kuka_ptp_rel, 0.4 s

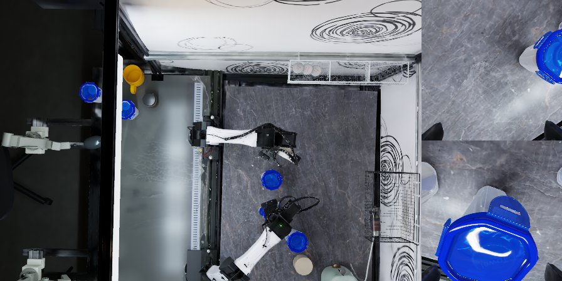R joints 47 116 112 -85 0 26, 266 -20 163, 0 2 -100, 36 -93 -2, 94. L joints -2 77 81 -76 11 31, 276 260 235, 29 -21 -93, -57 -82 1, 94. Camera 23 256 2016, -1 2 -100, 100 2 -1

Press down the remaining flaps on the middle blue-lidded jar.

R: PTP_REL {A1 0.05, A2 -0.43, A3 -0.69, A4 0.22, A5 0.03, A6 -40.61}
R: GRIP(94.6)
L: GRIP(94.2)
